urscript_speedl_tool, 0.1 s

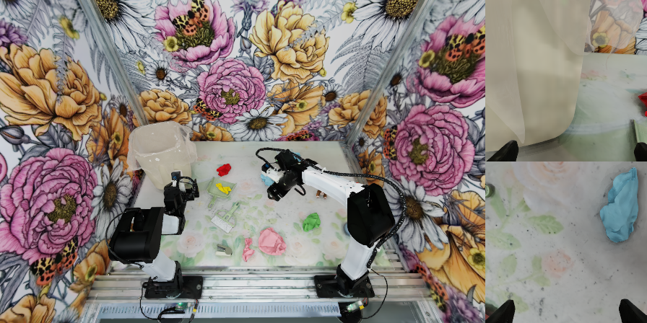R 144 777 484, -26 94 23, 67 0 74, 84. L -266 767 522, -6 27 96, 100 -2 7, 94. Camera 880, 0 77 64, 100 1 0

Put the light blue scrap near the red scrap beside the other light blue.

speedl(in_tool([0.080, 0.091, 0.066, -0.07, -0.04, 0.14]), a=5) # right
rq_move(40) # right
speedl(in_tool([0.000, 0.000, 0.000, 0.00, 0.00, 0.00]), a=5) # left
rq_move(0) # left
